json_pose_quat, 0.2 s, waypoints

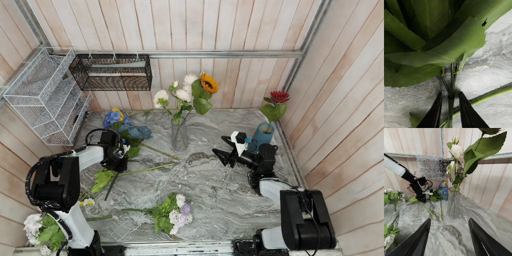R 345 -168 226, 58 82 -1, 82 -58 -1, 70. L 370 279 14, 24 -9 -97, -33 -94 0, 29. Camera -117 -42 901, 63 -2 -77, -3 -100 0
{"right": {"position": [0.345, -0.168, 0.226], "rotation": [0.328, -0.632, -0.322, -0.623], "gripper": 0.070}, "left": {"position": [0.370, 0.279, 0.014], "rotation": [0.022, 0.977, -0.166, 0.129], "gripper": 0.029}}

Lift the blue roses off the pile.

{"right": {"rotation": [0.328, -0.632, -0.322, -0.624]}, "left": {"position": [0.369, 0.279, 0.013], "gripper": 0.000}}
